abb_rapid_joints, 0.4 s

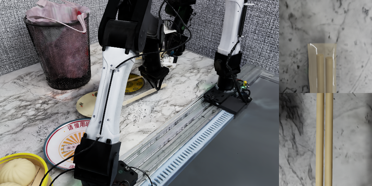R joints -15 95 62 -58 -25 -90, 287 -311 87, 11 41 -91, 96 -27 0, 9. L joints -63 130 101 -52 8 31, 193 -125 28, -4 -20 -98, -100 9 3, 14. Camera -282 464 516, 57 -60 -57, -72 -69 0
T_ROB_R: MoveAbsJ [-15.5,94.9,62.5,-58.4,-25.4,-90.1], vmax, fine, tool0;
T_ROB_R: g_MoveTo 8.9;
T_ROB_L: MoveAbsJ [-63.0,130.3,101.1,-52.0,8.3,30.6], vmax, fine, tool0;
T_ROB_L: g_MoveTo 14.1;

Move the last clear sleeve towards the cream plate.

T_ROB_R: MoveAbsJ [-14.8,93.7,60.8,-57.9,-25.3,-91.4], vmax, fine, tool0;
T_ROB_R: g_MoveTo 0.0;
T_ROB_L: MoveAbsJ [-54.0,106.0,73.4,-46.2,9.4,38.1], vmax, fine, tool0;
T_ROB_L: g_MoveTo 0.0;
